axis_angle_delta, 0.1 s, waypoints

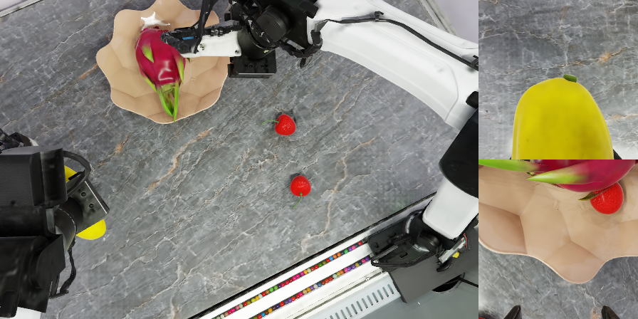R 410 -126 129, 27 22 -94, 91 -37 17, 53. L 303 200 154, 40 3 -92, 8 -100 0, 51. Camera 145 4 747, 17 -9 -98, -45 -89 1

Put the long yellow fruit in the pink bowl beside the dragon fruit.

right position: -7.6 -3.7 -1.4; rotation: 0.05 0.35 -0.93 18.0; gripper: 6.1
left position: 6.7 -6.1 0.0; rotation: 0.01 0.33 -0.94 4.6; gripper: 1.1
